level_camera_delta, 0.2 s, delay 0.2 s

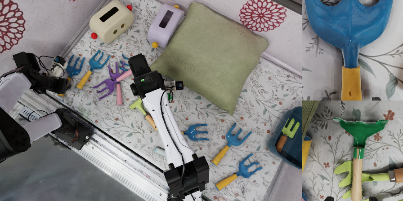R 12 655 179, 13 97 22, 11 20 -97, 35. L -404 734 226, 9 97 22, 95 -1 -33, 41. Camera 756, 0 98 20, 100 0 0

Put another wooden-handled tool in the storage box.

R512568516484503489496 L506483486494500498501
